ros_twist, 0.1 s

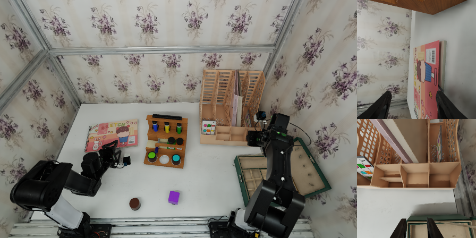R 341 -415 181, 62 4 -78, -5 -99 -9, 25. L 362 225 81, 92 -30 -27, -30 -7 -95, 61. Camera -127 -76 873, 65 -1 -76, -2 -100 0

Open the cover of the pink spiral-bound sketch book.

right_twist: {linear: {x: -0.104, y: 0.179, z: 0.023}, angular: {x: 0.05, y: -0.43, z: 0.55}}
right_gripper: {position: 0.026}
left_twist: {linear: {x: 0.058, y: -0.007, z: -0.041}, angular: {x: -0.03, y: 0.00, z: 0.02}}
left_gripper: {position: 0.060}
